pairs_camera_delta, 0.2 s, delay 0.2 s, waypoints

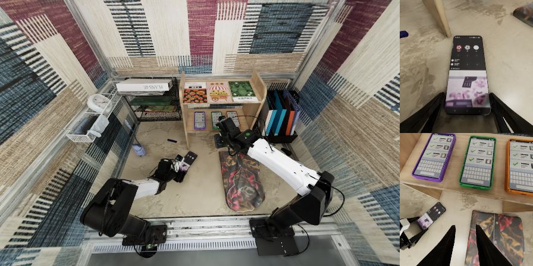R 111 32 701, -14 -2 99, 98 -16 14, 35. L -122 229 826, 40 -4 92, 84 42 -34, 76. Camera 799, -1 -63 -78

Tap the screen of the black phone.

R: position x=-10 y=+31 z=-25 rotation rx=-6.1 ry=-12.8 rz=-10.0 grip=-35 | L: position x=+0 y=+8 z=+1 rotation rx=-2.1 ry=-0.3 rz=+0.3 grip=-19
